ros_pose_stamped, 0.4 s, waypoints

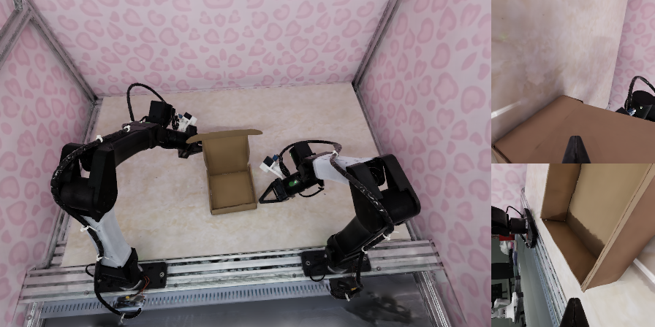R 192 -102 70, -20 84 -50, 34 -42 -84, 0. L 379 65 115, 8 -84 -54, 6 -53 84, 0. Camera -128 -24 857, 50 -3 -86, -7 -100 0
right_pose: {position: {x: 0.1922, y: -0.1019, z: 0.0698}, orientation: {x: -0.842, y: -0.202, z: -0.003, w: 0.500}}
right_gripper: {position: 0.0000}
left_pose: {position: {x: 0.3788, y: 0.0651, z: 0.1152}, orientation: {x: 0.875, y: 0.044, z: 0.019, w: 0.481}}
left_gripper: {position: 0.0000}

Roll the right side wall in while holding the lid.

right_pose: {position: {x: 0.2362, y: -0.0774, z: 0.0716}, orientation: {x: -0.827, y: -0.039, z: 0.001, w: 0.561}}
